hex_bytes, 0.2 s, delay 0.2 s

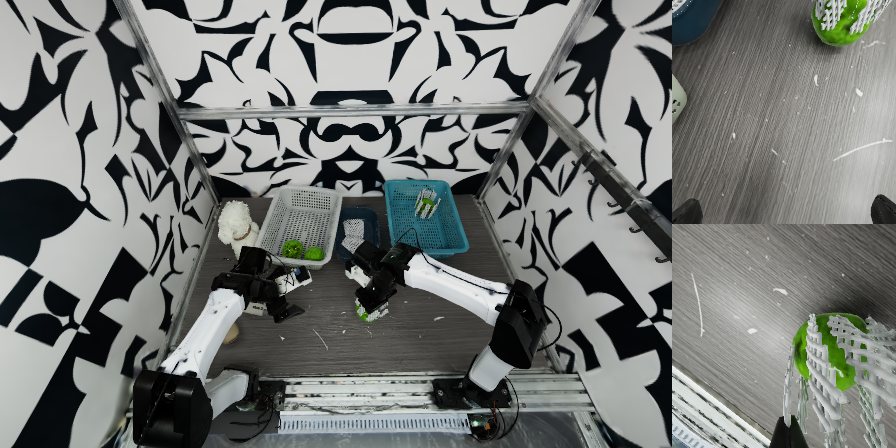R 85 776 329, -23 97 -4, 77 20 61, 2. L -119 769 353, 58 78 24, 34 3 -94, 90. Camera 907, 0 78 63, 100 0 0

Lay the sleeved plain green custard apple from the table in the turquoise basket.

80A8098197FE803812FFF7CF7E27BE81E7C57F6000
